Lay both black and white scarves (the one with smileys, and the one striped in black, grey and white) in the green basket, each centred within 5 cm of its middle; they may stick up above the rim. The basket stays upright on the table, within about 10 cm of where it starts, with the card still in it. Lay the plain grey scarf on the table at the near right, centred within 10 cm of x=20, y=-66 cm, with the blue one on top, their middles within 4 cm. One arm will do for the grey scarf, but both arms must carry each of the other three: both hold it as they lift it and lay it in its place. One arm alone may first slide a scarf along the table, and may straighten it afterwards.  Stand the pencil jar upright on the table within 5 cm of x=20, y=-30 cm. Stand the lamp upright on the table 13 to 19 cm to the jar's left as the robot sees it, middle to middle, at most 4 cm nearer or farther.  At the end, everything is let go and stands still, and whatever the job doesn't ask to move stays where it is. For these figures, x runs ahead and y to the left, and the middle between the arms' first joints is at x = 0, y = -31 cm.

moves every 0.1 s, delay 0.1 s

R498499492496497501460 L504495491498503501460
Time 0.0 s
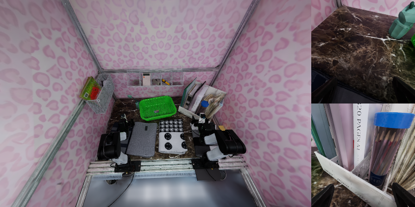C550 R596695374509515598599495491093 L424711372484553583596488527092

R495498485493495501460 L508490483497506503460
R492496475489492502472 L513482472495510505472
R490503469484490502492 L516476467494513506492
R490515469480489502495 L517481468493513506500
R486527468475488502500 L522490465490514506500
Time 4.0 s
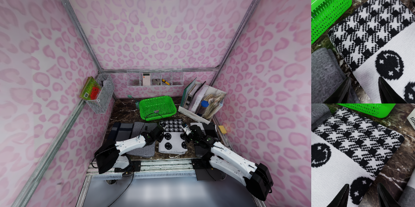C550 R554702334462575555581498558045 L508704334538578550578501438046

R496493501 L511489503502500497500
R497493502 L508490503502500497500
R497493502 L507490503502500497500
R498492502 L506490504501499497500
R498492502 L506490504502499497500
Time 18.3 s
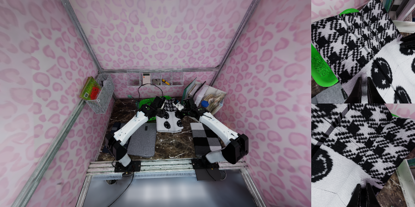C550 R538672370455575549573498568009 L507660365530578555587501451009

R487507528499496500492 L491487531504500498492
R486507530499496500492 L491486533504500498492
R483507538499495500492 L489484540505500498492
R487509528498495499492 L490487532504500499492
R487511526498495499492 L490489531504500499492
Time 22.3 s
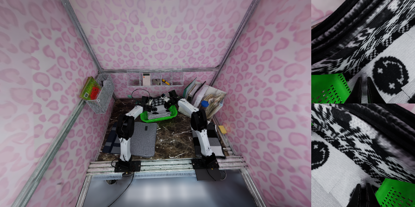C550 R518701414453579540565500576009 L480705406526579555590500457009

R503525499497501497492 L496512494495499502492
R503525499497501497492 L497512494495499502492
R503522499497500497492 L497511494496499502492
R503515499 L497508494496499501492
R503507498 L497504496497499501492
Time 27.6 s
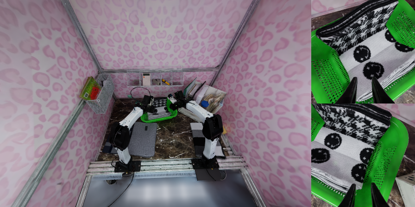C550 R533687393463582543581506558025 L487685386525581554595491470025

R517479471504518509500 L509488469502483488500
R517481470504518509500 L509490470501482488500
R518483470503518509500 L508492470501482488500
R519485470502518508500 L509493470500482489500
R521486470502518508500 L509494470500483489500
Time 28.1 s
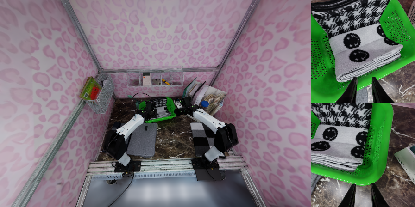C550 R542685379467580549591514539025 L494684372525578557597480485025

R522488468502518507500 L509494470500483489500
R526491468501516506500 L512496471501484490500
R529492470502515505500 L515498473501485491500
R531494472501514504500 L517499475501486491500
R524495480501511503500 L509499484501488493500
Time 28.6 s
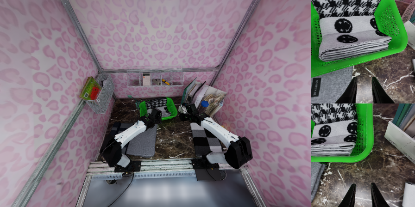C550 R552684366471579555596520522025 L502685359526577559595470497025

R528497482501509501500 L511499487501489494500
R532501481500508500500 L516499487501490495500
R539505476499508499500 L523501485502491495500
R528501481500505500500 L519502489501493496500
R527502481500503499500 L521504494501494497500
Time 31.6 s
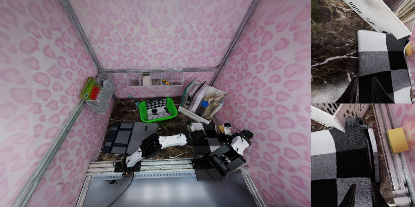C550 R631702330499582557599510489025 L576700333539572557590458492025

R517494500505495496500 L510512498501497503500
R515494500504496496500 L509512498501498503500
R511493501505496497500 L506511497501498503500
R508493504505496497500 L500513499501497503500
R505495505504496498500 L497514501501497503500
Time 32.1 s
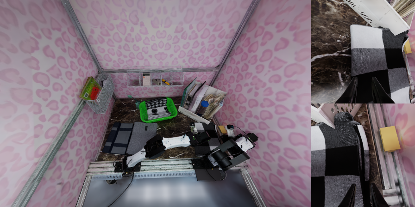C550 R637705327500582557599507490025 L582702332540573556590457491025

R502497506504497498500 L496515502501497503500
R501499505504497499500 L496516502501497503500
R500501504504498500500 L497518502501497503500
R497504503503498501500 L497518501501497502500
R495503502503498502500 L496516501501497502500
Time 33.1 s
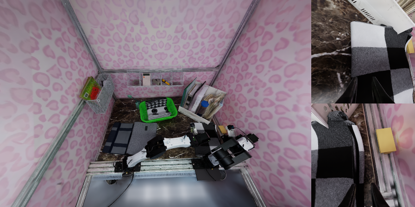C550 R639706328502581559600504491025 L583706332539573557590458492025

R495498502502498502500 L496508501
R495499501 L496504501
R496500500 L498502501
R497500500 L498502500
L498502500
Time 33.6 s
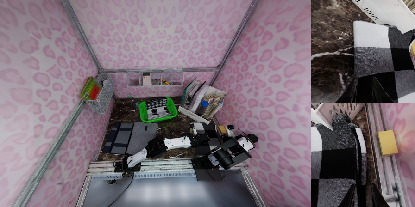C550 R638706329500579561600505493025 L582707332537573558591459493025

L499501500
L499500500
hold
hold
R500508500500499502521 L499507499500499500522
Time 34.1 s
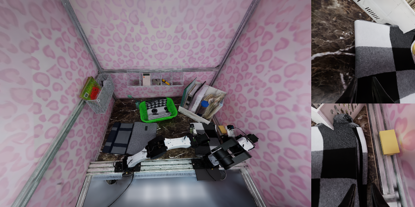C550 R638706329499579561600506493025 L581708332536573558591460494025

R499516501500499505521 L498516499500499500522
R499523501501499505511 L498522499500499500511
R500522501501499504500 L501521499
R502517501 L504516500501499497500
R504511503 L505510500501499496500
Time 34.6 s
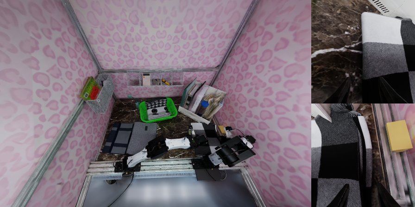C550 R636713328492580559599514494045 L579715332533575558593463494046

R504509502 L505507500501499496500
R504509502 L506505500501500496500
R504509502 L505506500501500497500
R503510501 L505508500
R503509501 L504509500
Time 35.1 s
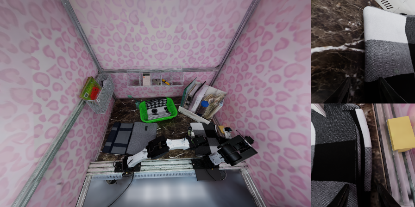C550 R637716329493580560599513494045 L579719332534574558592461495046

R503507501 L504507500
R503505501 L502506499
R502505499 L502506499
R502505499 L501506499
R502505498 L501506498
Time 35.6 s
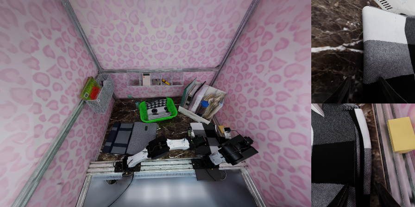C550 R637717330493578562599513495045 L580719332535573559591460495046

R502505498 L501506498
R501505497 L500506498
R501505497 L500506498
R501504497 L499506498
R501504497 L499506498
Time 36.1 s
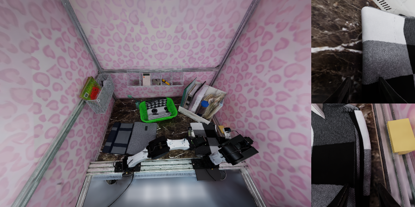C550 R637717330493578563599513495045 L581719332536572560591459495046

R501504497 L498506498
R501504497 L498505498
R501504497 L498505498
R501504497 L498505498
R501504497 L498505498
R501504497 L498505498
R501504497 L498505498
R501504497 L498505498
R501504497498501500460 L498505498499500502460
R501504497497501500460 L498505498499500502460
R501504496497501500475 L494506499499500504475
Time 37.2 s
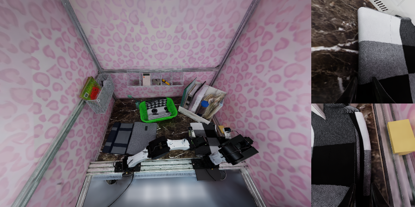C550 R638717330494577563599511495018 L582718332537570561590457495017

R493505495497500504491 L496508498497501503492
R493505495497500504492 L497508498497501503492
R493504496497500503492 L496508498497501503492
R493504496497500503492 L497508498497501503492
R493504496497500503492 L497508498497501503492
R494504495497500503492 L497508498497501503492
R493504496497500503492 L497508498497501503492
R493504496497500503492 L497507498497501502492
R493504496497499503492 L497507498497501502492
R493504496497500503492 L497508498497501503492
R493504496497499503492 L496508497497501503492
R482499497497499504492 L485503497497501504492
R471494497498498504492 L474498496497500504492
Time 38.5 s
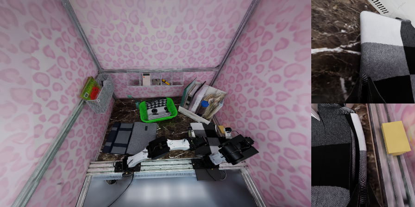C550 R639717330496577564599510494010 L581718333537570562590457495009

R457494498498497505492 L460498495497499505492
R447495499499497506492 L450498496497498506492
R453496502500497506492 L456498497498499505492
R454496505501497506492 L457498500498499504492
R453496508502497506492 L456497502498498503492
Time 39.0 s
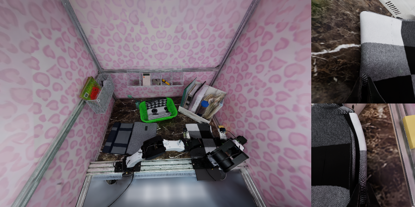C550 R626717328494580560599511495010 L568718329533571562592460496009

R456496508502497506492 L459497503497499504492
R454496508502497506492 L457497503497499504492
R454496508502497507492 L457497503498499504492
R456496507502497507492 L459496503498499504492
R455494506502498507492 L464494503498499504492
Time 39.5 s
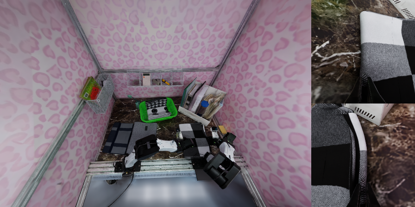C550 R610717330490580560599513499009 L553718329529572563593462500009

R454491506502498506492 L468492503498499504492
R449489506503498507492 L467490502498499503492
R458493503502499509492 L477490501
R459491500500500510492 L480485500
R456488499499499510492 L483479499498501500492
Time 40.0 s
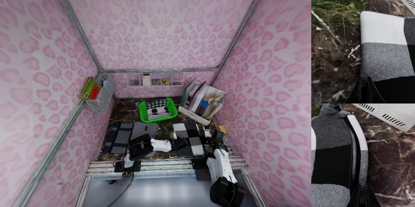C550 R597714332490578561599510502009 L540718329523574564595468503009

R448482500501498511492 L480474499
R455482499501499511492 L487473499498501497492
R454474499500499512492 L492462500499501494492
R452466500500499511492 L495451501499501492492
R457462502501498511492 L498445502500500490492
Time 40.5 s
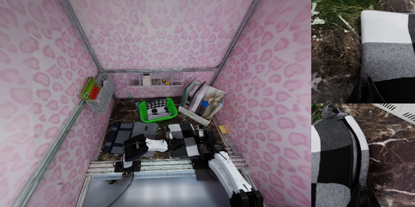C550 R583711331488579560599512503009 L528717328513578561598479506009

R468464502502499510492 L503441503502501488492
R482476501501500508492 L508450504503501488492
R488480503503500507492 L510459506504501490492
R490482505504499507492 L511464507504500490492
R489481507505498507492 L512464509505500490492
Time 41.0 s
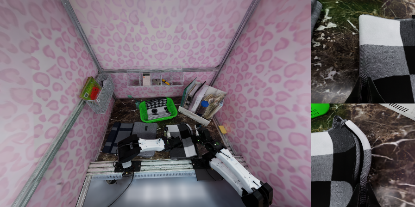C550 R576706330486581557599516502009 L524711326514580558597478506009

R488480508506497507492 L513463509505500490492
R488480508506497507492 L514463509506500489492
R488481508506497506492 L514465509506500489492
R491485507505498505492 L511472508505500491492
R494489506504499503492 L507483506504500495492
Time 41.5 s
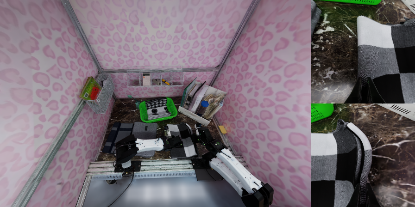C550 R574703330483580558598519504009 L527705327519578560596472505009

R496493504504500502492 L501495504
R497496503503500501492 L498501503
R499497502 L497502502
R501500502 L497502502
R502500502 L497503501
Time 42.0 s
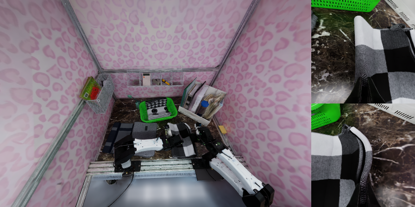C550 R572701331479577560597522506009 L528702328522576561595468504009

R502500502 L497503501
R502501501 L497503501
R502501501 L497503501
R502501501 L498503500
R502502500 L498503500
R502502500 L498503500
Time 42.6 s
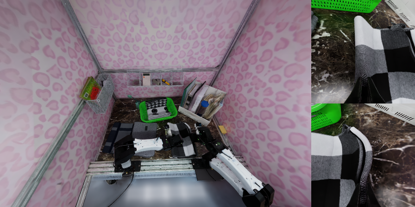C550 R572700332479577560597522506009 L528702328522575562595469504009

R502502500 L498503500
R501502499 L498503500
R501502499 L499502500
R501502499
R501502500
R501502499
R498490500499500500492 L497489499
R495478500499499501492 L494477499499499501492
R489456501500498501492 L489456498499498501492
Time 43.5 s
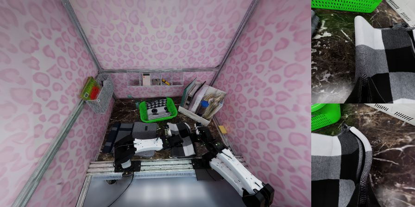C550 R572700332480577560597522505009 L527702328521576562595470505009

R485438502501497502492 L487434498500497499492
R483430502501497502492 L485419497501496497492
R486431500499498502492 L479418495500495499492
R486440500497498501492 L474430495498496502492
R486447501496498501492 L470441496497496504492
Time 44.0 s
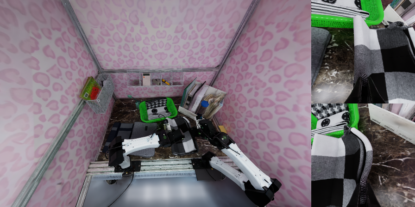C550 R565675334474575561596525511009 L525678329520574564594467508009

R482463510496498500492 L465459505497497505492
R480475518497498500492 L463470513497497504492
R484487515 L470481512497498503492
R482492519498498501492 L474485517
R478493522499497503492 L477486521499500499492
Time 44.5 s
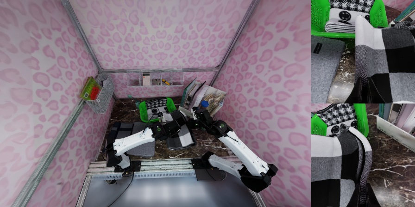C550 R558664342474578557596524512009 L514666334512576564595473514009

R473489529501497504492 L475486528
R479491522501497504492 L482487520501500496492
R478492522500496504492 L485490520501501496492
R476490523500495504492 L486492522500501496492
R471489531501495504492 L481492529500500496492
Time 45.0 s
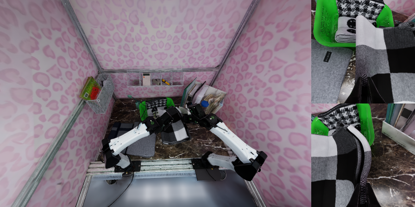C550 R550664352473578556596524513009 L504664343509577563595475517009

R477491523501495504492 L487491522501500495492
R478492523501496504492 L489490522502501495492
R478491525500496504492 L489489524502502495492
R474489533501496504492 L484488532502501494492
R480492525501496503492 L490489524502501494492
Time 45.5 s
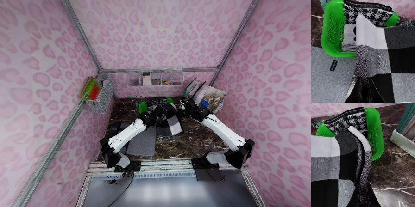C550 R540663364469577555595527515009 L495665354507578562595476521009

R483494526500496503492 L495489526503503494492
R484492529500497503492 L498489531503503494492
R481491538501497504492 L495490540503502495492
R486494527500498503492 L501490531502503495492
R489495527500498503492 L504489532502504494492
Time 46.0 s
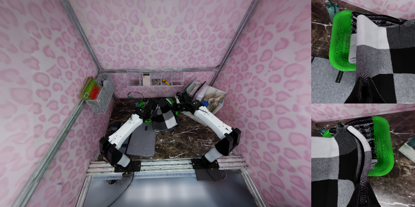C550 R533663377466577554594529518009 L486665365504579562594476524009

R489493531500498504492 L504488536503505494492
R487492540501498504492 L501487545503504494492
R491496530500498503492 L504489534503504494492
R491499528 L506490533503505494492
R491497530499499503492 L505490535503505494492
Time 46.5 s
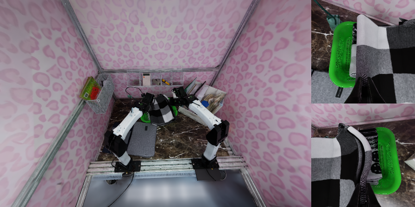C550 R528664390463576554593532518009 L482666378504579561594476524009

R489494539500499504492 L503488544503504494492
R494497529 L505490534503504494492
R495503527 L506495531503505494492
R494506526 L505498531502506494492
R494515524 L505507529503505494492
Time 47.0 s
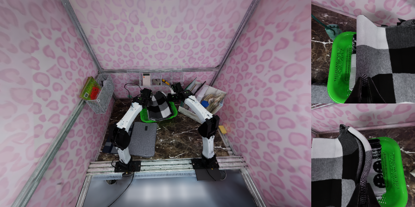C550 R523664402461575553592535519009 L478666391505579562594475524009

R499527517500500499492 L506518523503505494492
R509538507499500496492 L505528509502505496492
R513540506501499495492 L502532506503504497492
R513524506503499497492 L500519506504503497492
R512515505506498497492 L501514506506504497492
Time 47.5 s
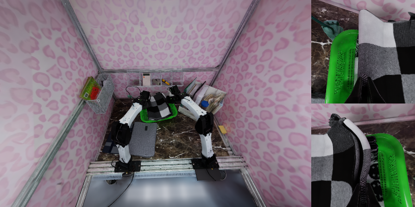C550 R525681408466580550594530516009 L473681395503582558594479525009

R508511504508497497492 L505512506508505497492
R504505503508498498492 L506509506507505497492
R503509503507499497492 L506508507507504498492
R503510504507499495492 L506505508507503499492
R503511503506499495492 L506509506506503500492
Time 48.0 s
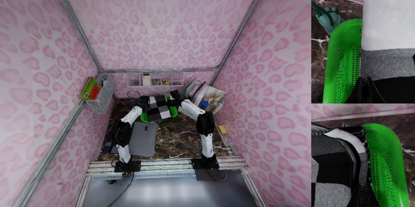C550 R528693408468580551595526518009 L472693395502582558595481523009

R504509504506499494492 L505510505504502500492
R504507503505499494492 L505509505504503501492
R504508502504499494492 L505509505503503501492
R504509501503499495492 L505511504502503502492
R504510500502499495492 L505511503501502502492
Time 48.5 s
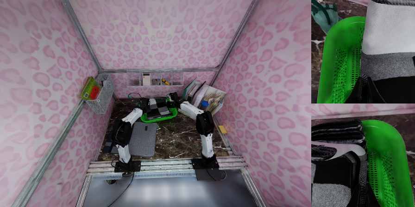C550 R528697409471579554596522519009 L472697396502579561596481522009

R505511500502499495492 L505513502500502502492
R504512499501499494492 L505514501
R504514498501499494492 L505514501499503502492
R504512498500499494492 L505512500
R505511498500499495492 L506509500
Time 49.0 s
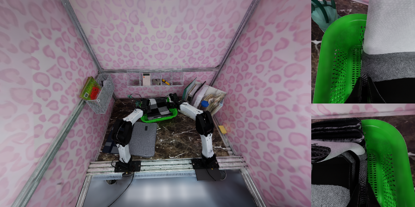C550 R528699410472578557596520520009 L472700396500579561596483522009

R505511497498499495492 L506508499
R505511496498499496492 L506508499
R505511496498499496492 L506508498
R505511496498499496492 L506508498
R504510496498499496492 L505508498
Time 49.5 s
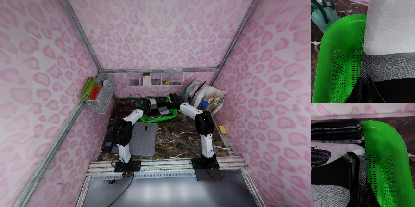C550 R528699410472577558596520520009 L472700397499578562596483522009

R504510496497499496492 L504507498
R503509495497499497492 L503505497
R503509495497499497492 L502504497
R502509495497499498492 L501504497
R502509495497499498492 L501504497
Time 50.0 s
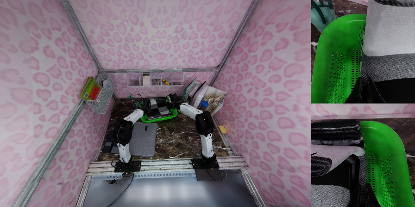C550 R528699410474577558596518520009 L472701397500578562596484521009

R501508495497499498492 L502504497
R501508495497499498492 L502504497
R501507496497499498492 L501504497
R501506497 L501503497
R501506497 L500503497
R500505497 L500503497
R500505497 L500503497
R500505497 L500503497
R500505497 L500503498
R500505498 L499503498
R500505498 L499502498
R500505498 L499502498
R500504498 L499502498
R500504498 L499502498
R500504498 L499502498
R500504498498499500522 L500502498500500500523
R500504498499499500522 L500501499500500500522
